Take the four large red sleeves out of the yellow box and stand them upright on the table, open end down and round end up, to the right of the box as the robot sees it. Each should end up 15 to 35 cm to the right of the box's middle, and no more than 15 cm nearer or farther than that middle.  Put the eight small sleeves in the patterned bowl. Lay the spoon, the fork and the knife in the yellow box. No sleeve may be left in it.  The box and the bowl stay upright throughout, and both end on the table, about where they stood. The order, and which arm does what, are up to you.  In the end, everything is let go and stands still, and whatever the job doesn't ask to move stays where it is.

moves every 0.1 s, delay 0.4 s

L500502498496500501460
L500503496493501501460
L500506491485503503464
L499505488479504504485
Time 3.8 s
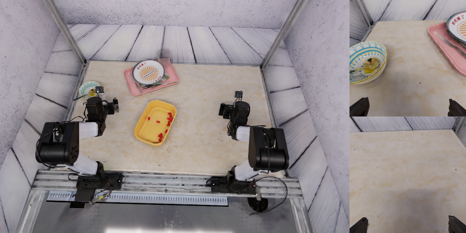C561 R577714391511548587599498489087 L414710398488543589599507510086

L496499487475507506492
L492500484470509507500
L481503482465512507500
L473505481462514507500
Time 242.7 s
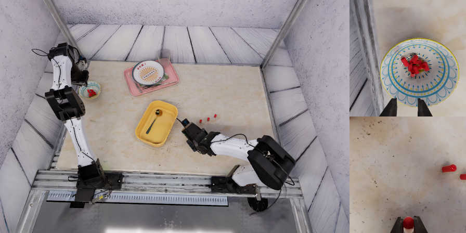C561 R529727351495581558580468551010 L380711419493599514600507495021

R487463534527507531500
R488462531526506530500
R488466526523504527500
R490469522521503525500
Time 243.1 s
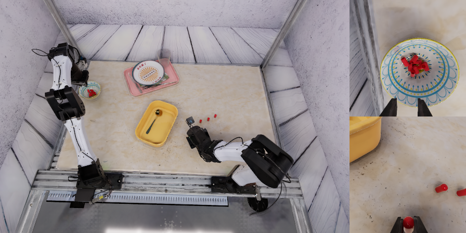C561 R527727359484563576590478537010 L380711419493599514600507495021

R491471518518503521500
R493474515516502519500
R493478514514502515500
R495485514512502512500
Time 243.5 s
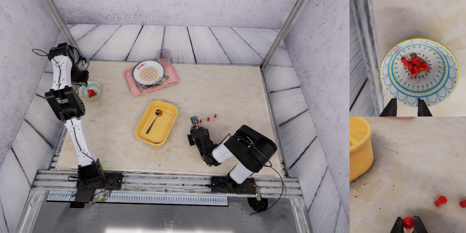C561 R527727364479549585595489530010 L380711419493599514600507495021

R495490512510501510500
R496491511509501509500
R495490509508501508500
R496494507506501506500
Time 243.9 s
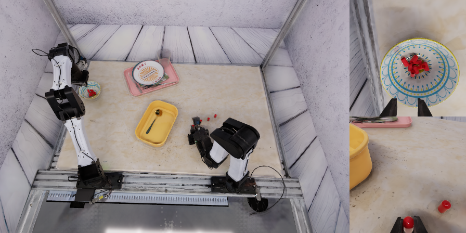C561 R526729366477542588596495528010 L380711419493599514600507495021

R498499506504501504500
R498504504502501502500
R499504504
R499503503
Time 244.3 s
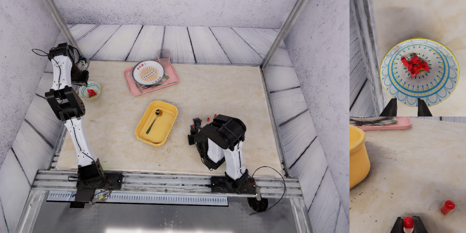C561 R526731367476537590596497527010 L380711419493599514600507495021

R500504502
R500504502
R500504502
R500504502
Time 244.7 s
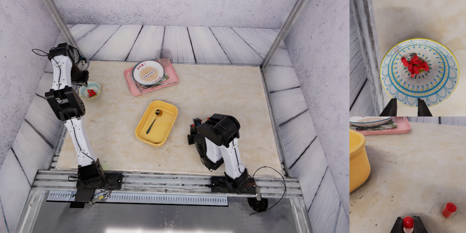C561 R526731368476534591596499526010 L380711419493599514600507495021

R500504502
R500504502
R500504502499500499520 L508500502501497500506
R500504501499500499520 L517500505502493500506
R500501502499500500513 L534500507503486500500
R499497503 L546495509505480500500
R501494501499500500500 L561486509507476500500
R502492498498500498500 L570476510509473501500
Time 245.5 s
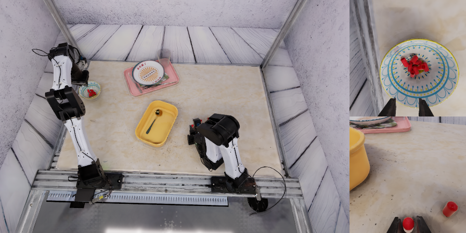C561 R526732368476535590596498526023 L381712420493599514600507496025

R505490495495500495500 L576474508509472501500
R508487492493500493500 L579478505508472501500
R509481491492501494500 L576483501506473501500
R510479490491502494500 L572485499504474501500
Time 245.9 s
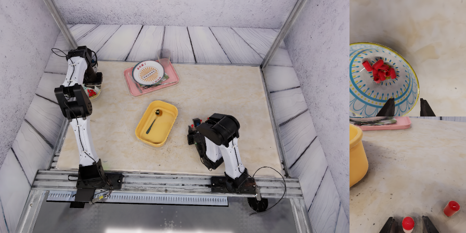C561 R526733368476537590596498527029 L398718421492599510599507510026

R510479490489503495500 L562485506506476500500
R509478492488505495500 L554492511507478500500
R507473494488506496500 L545509508506479499500
R508471493487506496500 L539518507507480499500
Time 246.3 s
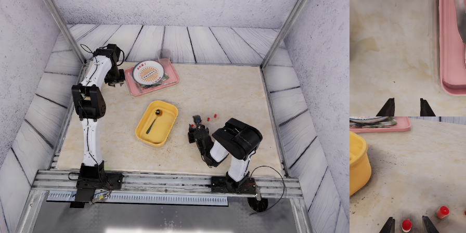C561 R526725367477541588596496527029 L427714423489598514595506530026

R510467492486506496500 L522529502503483500500
R509463490486506496500 L510537503501487501500
R513459490484505497500 L498538501498491502500
R516456489482503498500 L490537500496495504500
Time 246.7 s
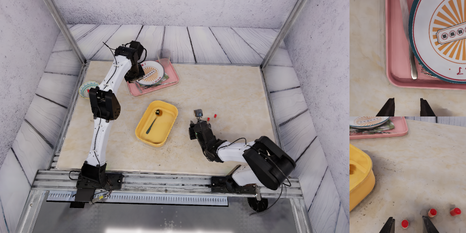C561 R527714367480548585597498524029 L450711427490597522590499545026

R537464491481503500500 L490524500498497503500
R555473494480503501500 L491512500499498503500
R573487496481504500500 L491505500
R574492497482502500500 L491500501
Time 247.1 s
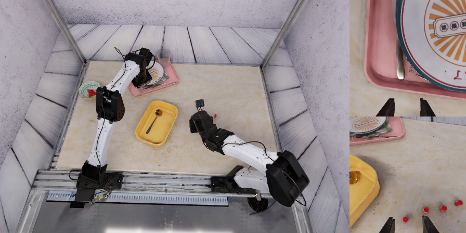C561 R528700366484558580598500520029 L455721426488597521584499554026

R571492500485501500500 L492500501
R568490503488501499500 L491500501
R559492507491502498500 L492500500
R554494509493503497500 L494501500
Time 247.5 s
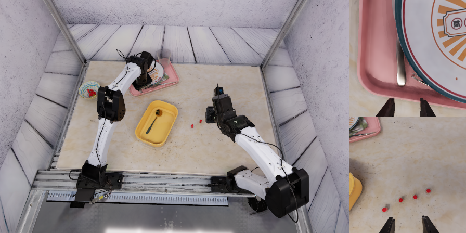C561 R549691368492572569600505506029 L455726426487597519584501554026

R544505510494505497500 L497501499
R539515512494507496500
R525528510494507496500 L500501498
R515534510495506496500
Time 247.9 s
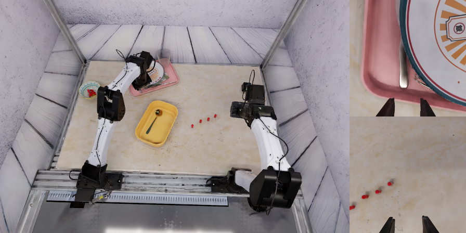C561 R575690369501582557599505491029 L454725426485597519583502555026

R506531507497504496500
R502528504497503497500 L501498500
R501514505500502497500 L501497501
R501503508503501497500 L501497501
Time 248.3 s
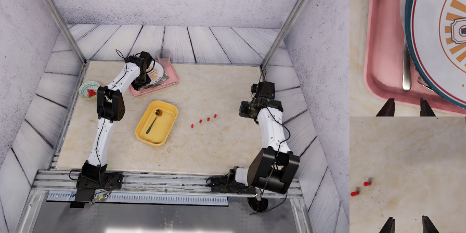C561 R586698370505589546598503483029 L453726426484597519583503555026

R501497508505500497500 L501497501
R501496508505500498500 L501497501
R500497507504500498500 L501497501
R500496506504500498500 L501497501
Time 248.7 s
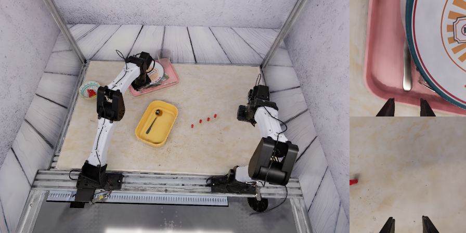C561 R587708369507592538598501480029 L453726426484597518583503555026

R500497505503500498500 L501497501
R500497503 L501497500
R501497502 L501498500
R500497501
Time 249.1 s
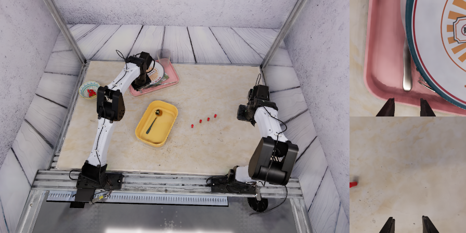C561 R587707370508591540598501479029 L453726426484597518583503555026

R500498500
R500498499
hold
hold
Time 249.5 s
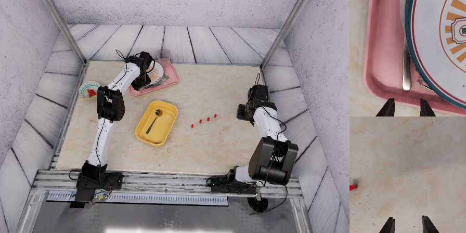C561 R587707371509591541598500479029 L453726426484597519583503556026

hold
hold
hold
L500504498497499497495
L499509496494498495495
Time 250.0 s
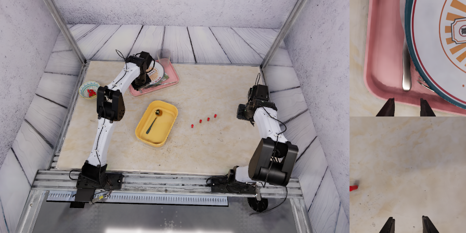C561 R587707371509590542598500479029 L453726426484597519583503556026

L499513498495498495500
L497523499495498497500
L495530496494498499500
L496533495494499500500
L496529496495499500500
L497525497496499500500
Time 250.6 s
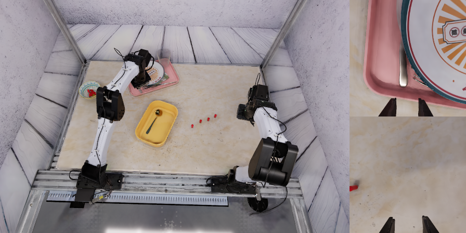C561 R587707371509590542598500479029 L453723427488597519583499556022

L497521499496499500500
L497520498496499500500
L497519498497499500500
L497516498497499499500
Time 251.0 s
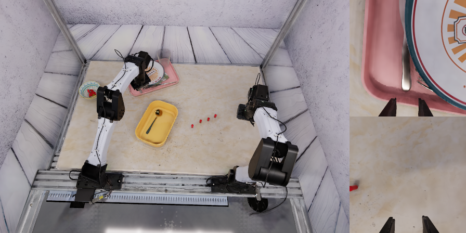C561 R587707371509590542598500479029 L453727426488598516583501556022

L497513498
L498509499
L500507499
L501504499
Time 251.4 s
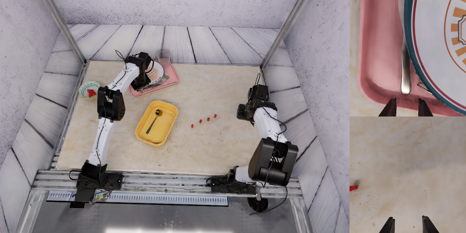C561 R587707371509590542598500479029 L453729426488598516583501556022

L501502500
hold
hold
hold
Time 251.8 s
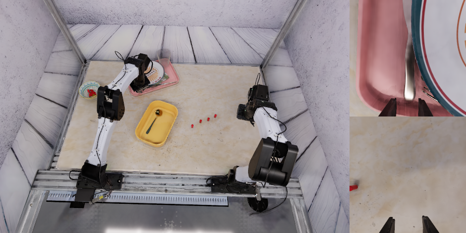C561 R587707371509590542598500479029 L452732426488598513582502557022

L501502500
L501503500
L501504501
L501505502
L500505501
L500504501
hold
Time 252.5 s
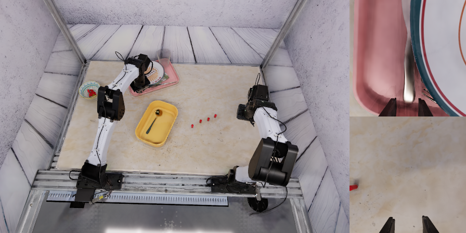C561 R587707371509590542598500479029 L452733426488598513582502557022

hold
hold
hold
L500500500500500500483
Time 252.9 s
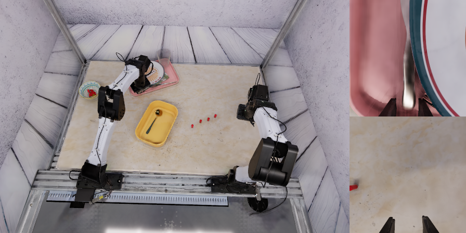C561 R587707371509590542598500479029 L452735426488598513582502557022

L500500500500500500483
L501500500501500500492
L501500500501500500492
L501500501500500500492
hold
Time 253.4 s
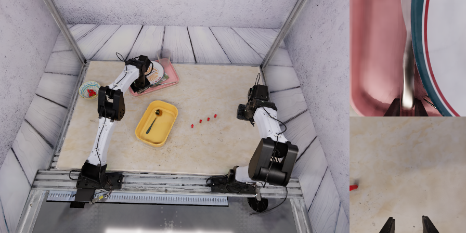C561 R587707371509590542598500479029 L452735426488598513582503557014

hold
hold
hold
hold
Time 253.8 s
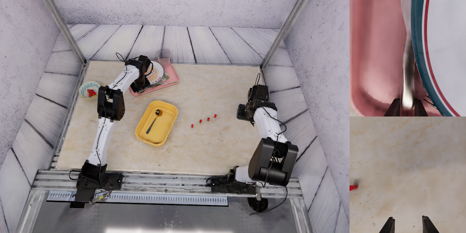C561 R587707371509590542598500479029 L452735426488598513582502557014

hold
hold
hold
L500496498498500499490
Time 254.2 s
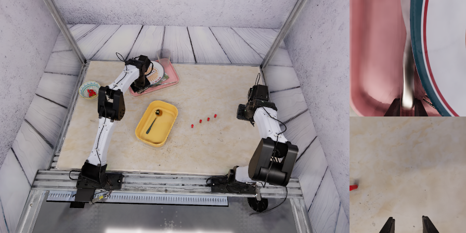C561 R587707371509590542598500479029 L452735426488598513582503557014

L500493496497500498490
L499489494496501496490
L498486490496501495490
L491483488495501497490
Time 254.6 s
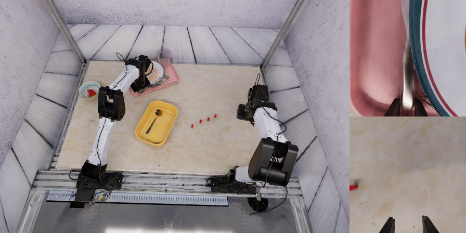C561 R587707371509590542598500479029 L452735426488598513582503557014

L485480486493500500490
L485468491498500502490
L488459499505500503490
L491452500510501502490
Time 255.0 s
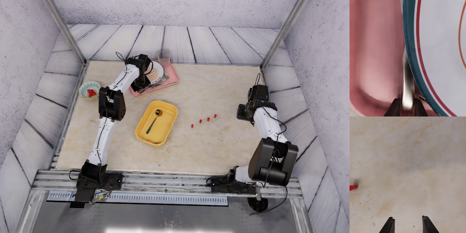C561 R587707371509590542598500479029 L453734426490599512582501557014

L493438499515501502490
L494418497517501501490
L494407497518501500490
L494399499518502500490
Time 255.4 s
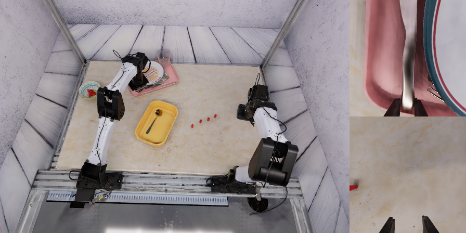C561 R587707371509590542598500479029 L450731424490599508581503558014

L494399496516502500490
L502403483514509501490
L509406469513517501490
L517433439502526505490
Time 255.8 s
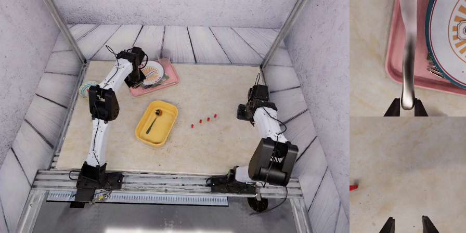C561 R587707371509590542598500479029 L448714423491598518581497558014

L524453422495533506490
L526473412490536507490
L526483411487536506490
L525486413488535505490
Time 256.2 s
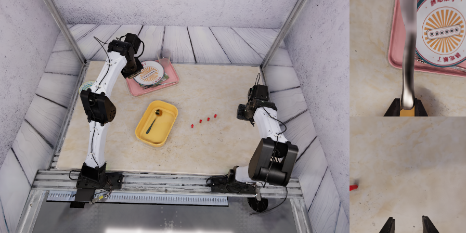C561 R587707371509590542598500479029 L451691420495595529585489551014

L524484415490535504490
L523483420493533502490
L523482426496531500490
L521485438500527498490
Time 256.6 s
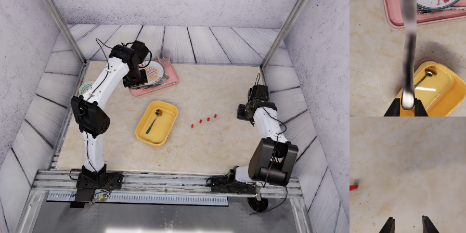C561 R587707371509590542598500479029 L461685394496598518598500521014

L519490447503525496490
L517503459505520494490
L517513469507516493490
L514526484507510493490
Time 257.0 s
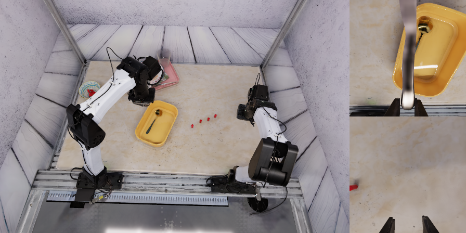C561 R587707371509590542598500479029 L470685372497600509599504491014

L511534495508505493490
L507536502507503493490
L504534504506502494490
L502523502505501494490
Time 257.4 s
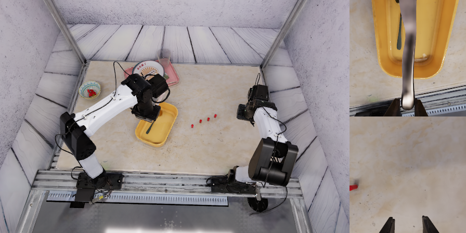C561 R587707371509590542598500479029 L475688354498600507595504469014

L499516499504501496490
L500505500504501496490
L501496501504501496490
L502491502505501495490
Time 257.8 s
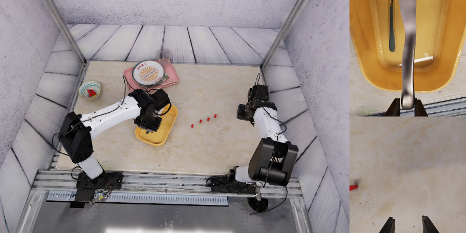C561 R587707371509590542598500479029 L476706350497600505593504465014

L501491501504501496490
L500491500504501496490
L499490499503501497490
L499491499503501497490
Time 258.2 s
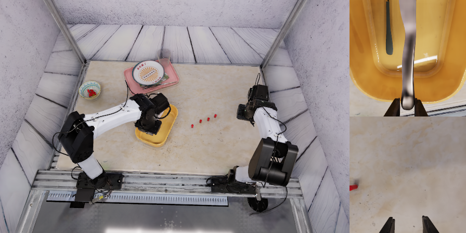C561 R587707371509590542598500479029 L475711350498600505593504464014

L500493500502501498490
L499498500
hold
hold
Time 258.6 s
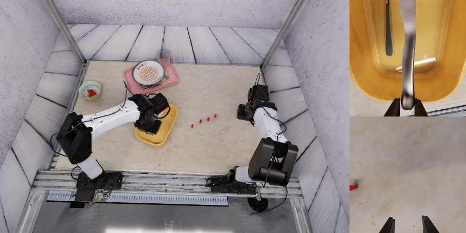C561 R587707371509590542598500479029 L476710350500600507593503464014

hold
hold
hold
L501507502501499499490
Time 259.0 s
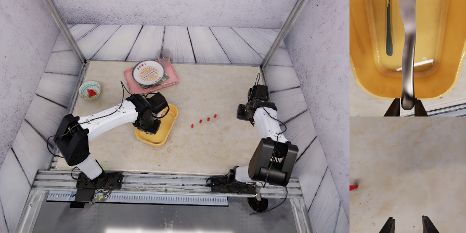C561 R587707371509590542598500479029 L475708350501600509593502464014

L502514504502498498490
L505526507503498497490
L509534510504498496490
L508538510503498497490
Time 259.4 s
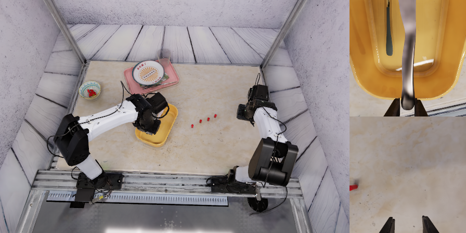C561 R587707371509590542598500479029 L476709350501600509593502464014

L506541508502498498490
L503535505500498500490
L501528503
L501521503499498501490
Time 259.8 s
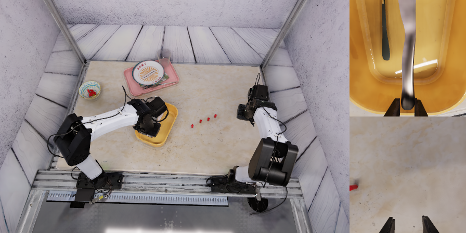C561 R587707371509590542598500479029 L475716350503599510593501463014

L499519501499498501490
L498515501498498502490
L498511500498498502490
L499507501499497501490
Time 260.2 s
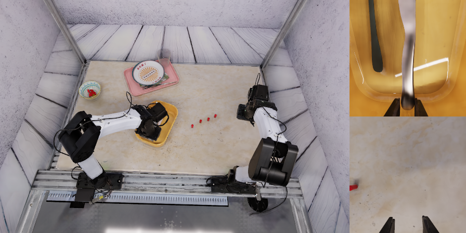C561 R587707371509590542598500479029 L476726350503599510593501463014

L499506501
L499506501
L498506500499498501490
L498505500
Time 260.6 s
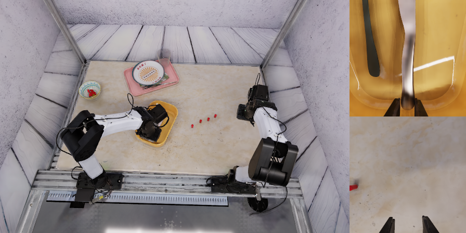C561 R587707371509590542598500479029 L475729350502600509593501463014

L498504500
L499502500
hold
hold
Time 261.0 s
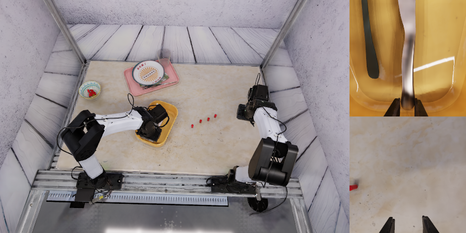C561 R587707371509590542598500479029 L476729350502600510593501464014

hold
L499500500500500501514
L499500500500500501508
L499500500500500501506
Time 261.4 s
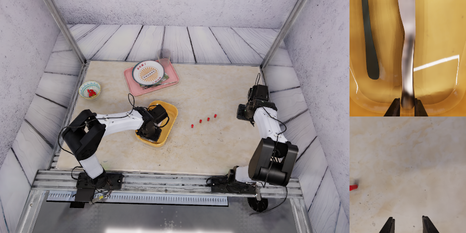C561 R587707371509590542598500479029 L475730350502600509594502465014

hold
hold
hold
hold
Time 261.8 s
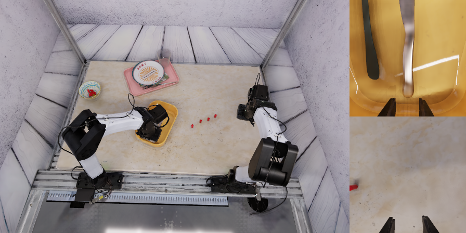C561 R587707371509590542598500479029 L475730350502600509594502465023

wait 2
L498491498499500501500
L497482497498500502500
L497466498498501502500
L498452501500502501500
L506447519506505496500
L511446536512508491500
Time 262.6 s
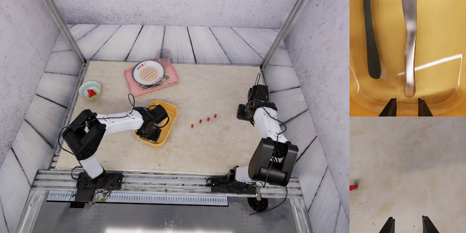C561 R587707371509590542598500479029 L475730350501600509594503465022

L517461561516510490500
L521475577517510490500
L525487587517510491500
L526496590516510492500
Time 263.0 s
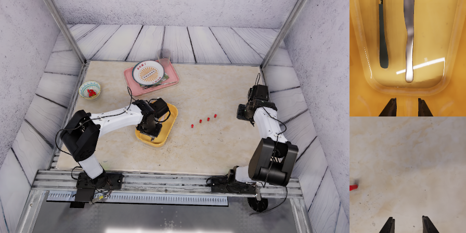C561 R587707371509590542598500479029 L476719353501600510593503464022

L526495589516511492500
L528491589517511491500
L529488589517511490500
L529489587516511491500
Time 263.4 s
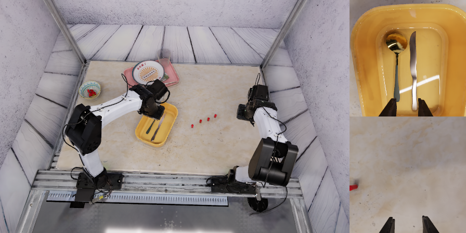C561 R587707371509590542598500479029 L482712376510597523592500461022

L527492582515510492500
L525494578514509492500
L524492571515509492500
L524489567516508492500
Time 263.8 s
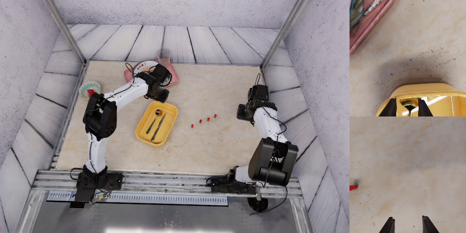C561 R587707371509590542598500479029 L488713403517592535590500456022

L522496558518508491500
L522503553520508491500
L515519533515507493500
L512526523513506494500
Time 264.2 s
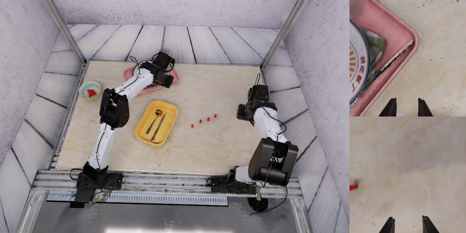C561 R587707371509590542598500479029 L495713429525585546588500452022

L510526512508505496500
L510521509505504497500
L511502512506504496500
L510497511506504496500
